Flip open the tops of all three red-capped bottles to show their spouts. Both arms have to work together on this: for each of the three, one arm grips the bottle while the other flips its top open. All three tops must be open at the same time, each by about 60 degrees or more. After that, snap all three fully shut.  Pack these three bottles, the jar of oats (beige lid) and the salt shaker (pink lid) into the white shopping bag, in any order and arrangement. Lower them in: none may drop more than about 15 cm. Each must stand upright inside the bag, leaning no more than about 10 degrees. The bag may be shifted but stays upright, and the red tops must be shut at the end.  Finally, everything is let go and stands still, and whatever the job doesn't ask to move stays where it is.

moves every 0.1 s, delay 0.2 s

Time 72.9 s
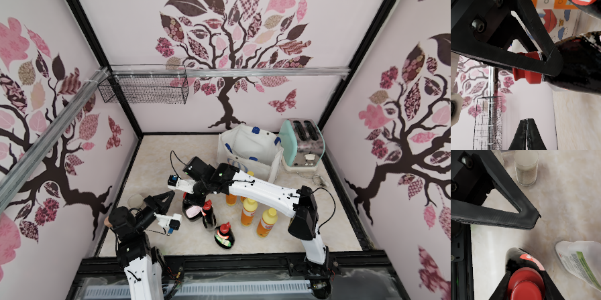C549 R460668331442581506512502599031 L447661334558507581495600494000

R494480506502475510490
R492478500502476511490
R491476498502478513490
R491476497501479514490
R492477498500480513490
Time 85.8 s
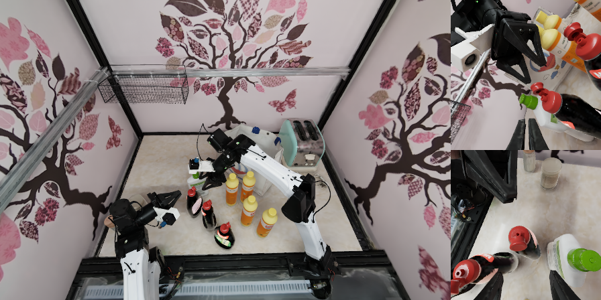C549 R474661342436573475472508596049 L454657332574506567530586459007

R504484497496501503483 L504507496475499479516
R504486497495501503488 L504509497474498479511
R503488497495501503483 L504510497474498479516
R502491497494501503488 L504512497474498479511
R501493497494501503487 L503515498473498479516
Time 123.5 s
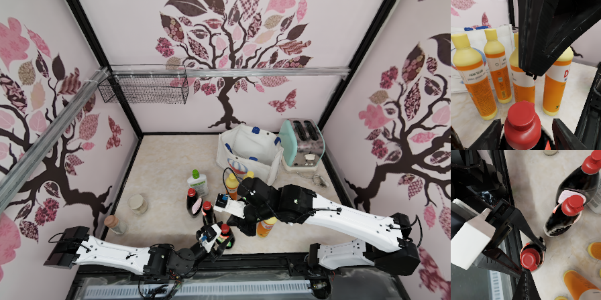C549 R500655301438578499519516597000 L499671303575514564564504424051

L477487484500498496500
R508496505501500501500 L473478480499498499500
R517492509501501502500 L474475486499497504500
R525488512502501503500 L487472507500493510500
R530484510503500503500 L497471522500492511500
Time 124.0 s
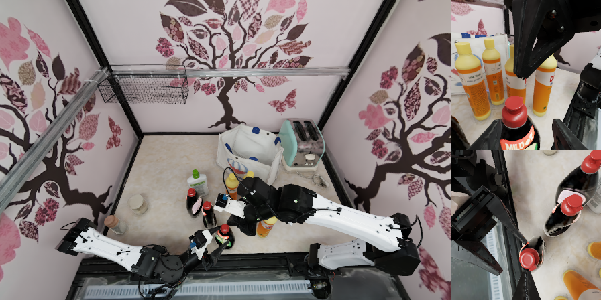C549 R501655302438578499519516597000 L495664295579509560560497420051

R530484507503499503500 L505473531500493513500
R522490503502498501500 L508484519499498511500
R519494502 L513487517498502510500
R518495501501497500500 L515488521498503510500
R521492503502498501500 L517482530497502510500
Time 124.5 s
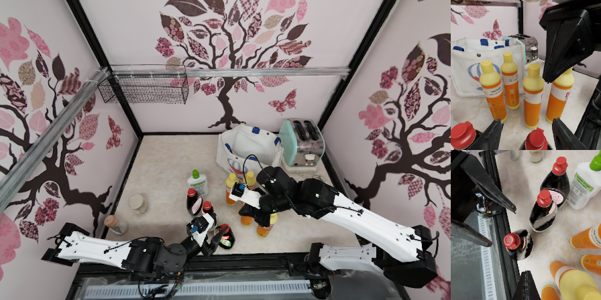C549 R510649308434575505523514596000 L494652303572517568568501427051

R517491501502498502500 L516482520498504507500
R516491499502498501514 L516483519498506506500
R515493500501498501507 L515486523498506506500
R517493501501499501500 L515482533498504507500
R513492500 L515484524499504505500
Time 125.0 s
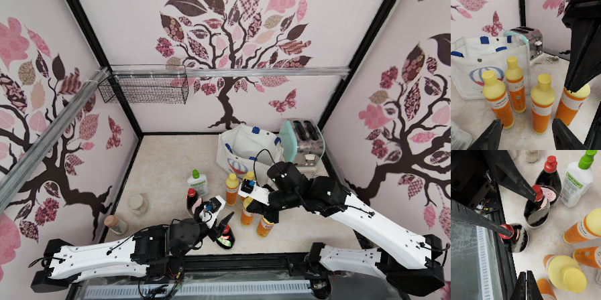C549 R517647310434575507523512597006 L499648315568527568570506428051

R513491498502498502507 L515485522499506504500
R512492499502498502507 L513487526498506504500
R514491501502499502505 L512481536499504504500
R511492499 L511482527500504503500
R511492498501498501508 L512486525500505503500
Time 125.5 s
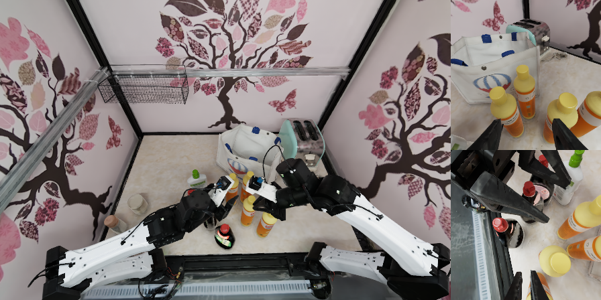C549 R522646313433574509525510596011 L503645329564536567570508429051

R511491498501498502507 L511487528499505503500
R513489499502499502500 L510485539499504504500
R510488498502498503500 L509487530500504503500
R510488497502498503508 L509488528500505503500
R510487498503498503508 L509489529500505503500
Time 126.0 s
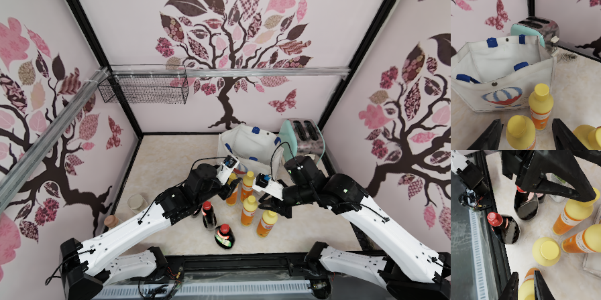C549 R527645314433573511526509596018 L506642344563541566569510428051

R511486498503499503500 L509488540500504503500
R508487497503498503500 L507490531500504502500
R508487497503498503507 L506492530500505502495
R509488498502498502507 L506492532500505503495
R510487499502499503500 L507490540501504503500
